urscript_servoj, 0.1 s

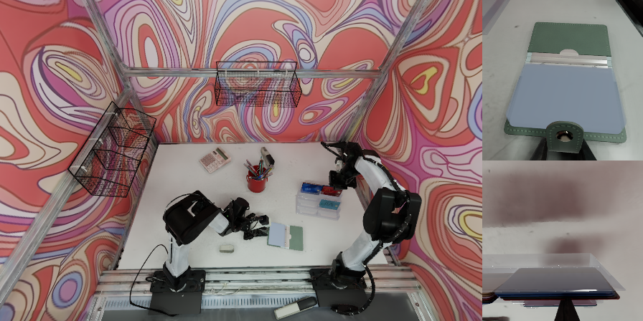R joints -10 100 83 -67 0 2, 336 -361 125, 8 -2 -100, -21 -98 0, 0. L joints -45 111 35 32 43 32, 184 -41 13, -10 -85 -51, -99 10 2, 21. Camera -124 74 888, 63 -1 -77, -2 -100 1
servoj([-0.1747, 1.7521, 1.4438, -1.1693, 0.0087, 0.0290]) # right
rq_move(255) # right
servoj([-0.7851, 1.9307, 0.6073, 0.5613, 0.7453, 0.5640]) # left
rq_move(196) # left

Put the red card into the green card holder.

servoj([-0.1752, 1.7465, 1.4349, -1.1739, 0.0120, 0.0283]) # right
rq_move(216) # left
